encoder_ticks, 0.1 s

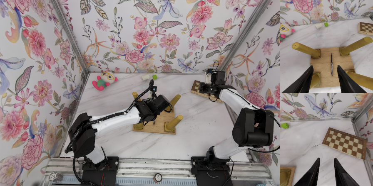R joints -5 91 64 -20 1 0, 434 -339 159, 69 -6 -72, -9 -100 0, 36. L joints -60 90 71 -35 -37 -37, 284 17 199, 76 -10 -64, -15 -99 -3, 59. Camera -148 75 858, 61 1 -79, 0 -100 -1
1995,3085,2780,1822,2055,2045,36,1370,3066,2855,1649,1625,1624,59

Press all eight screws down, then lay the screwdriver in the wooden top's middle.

1995,3085,2780,1822,2055,2045,35,1409,3044,2949,1526,1687,1642,60
